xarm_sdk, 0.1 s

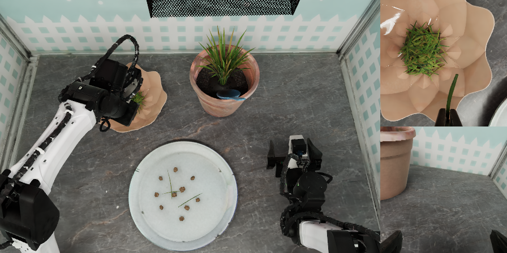R 360 -310 109, 98 -3 -22, 0 -98 17, 94. L 451 157 138, 35 -10 -93, -44 -90 -7, 2. Camera 58 -34 916, 40 1 -91, 0 -100 -1
right.set_servo_cartesian([359.9, -310.2, 108.6, 141.5, -73.9, 37.6])
right.set_gripper_position(850)
left.set_servo_cartesian([451.0, 156.8, 137.7, -175.5, -21.0, -27.5])
left.set_gripper_position(16)

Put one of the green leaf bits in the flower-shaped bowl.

right.set_servo_cartesian([359.9, -310.2, 108.7, 141.4, -73.9, 37.7])
left.set_servo_cartesian([492.7, 168.5, 126.3, -174.9, -25.5, -26.0])
left.set_gripper_position(0)
